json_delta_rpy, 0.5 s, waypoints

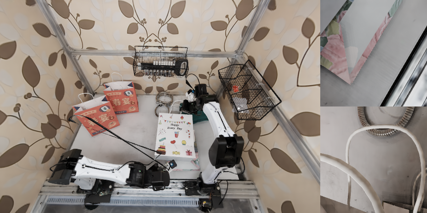R 400 -194 226, 37 50 -78, 6 -85 -52, 3. L 49 -85 122, 32 -47 -82, -85 -52 -3, 0. Camera -118 -60 891, 63 0 -77, 1 -100 0

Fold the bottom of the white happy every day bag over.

{"right": {"position": {"x": -9.0, "y": -33.3, "z": -39.0}, "rotation": {"roll": -1.6, "pitch": 7.0, "yaw": 3.9}, "grip": 0.00}, "left": {"position": {"x": -8.2, "y": -62.8, "z": 6.2}, "rotation": {"roll": -2.6, "pitch": 0.2, "yaw": 0.3}}}
